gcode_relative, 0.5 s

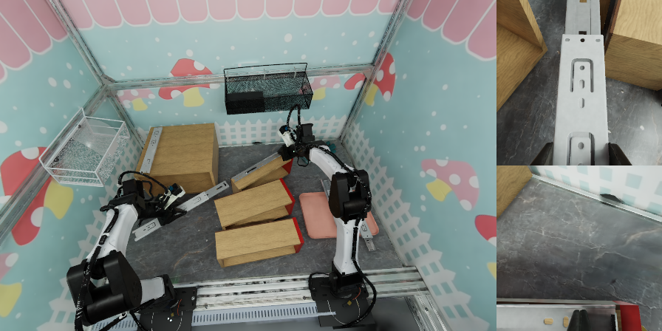R 554 -168 145, 57 49 -67, 52 -84 -17, 0. L 285 265 144, 37 -60 -71, -85 -53 0, 41. Camera -104 2 863, 63 -2 -77, -6 -100 -3

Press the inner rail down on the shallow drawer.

T1 G91 G1 X10.4 Y3.3 Z38.3 A2.1 B-2.8 C-0.5 S0.0
T2 G91 G1 X9.5 Y-4.7 Z70.8 A0.9 B0.9 C17.2 S0.0
